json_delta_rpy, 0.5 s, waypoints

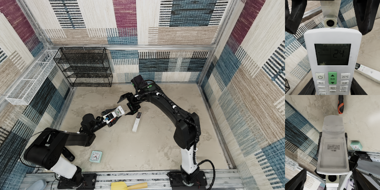R 327 50 240, -4 74 -67, -68 -51 -53, 77. L 343 95 165, 62 -78 -8, -69 -51 -51, 54. Camera -114 -61 890, 64 0 -77, -2 -100 -1

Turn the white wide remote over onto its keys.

{"right": {"position": {"x": -1.7, "y": 10.6, "z": -16.9}, "rotation": {"roll": -0.5, "pitch": 0.7, "yaw": -0.1}, "grip": 0.82}, "left": {"rotation": {"roll": 0.0, "pitch": 0.0, "yaw": -0.1}, "grip": 0.45}}
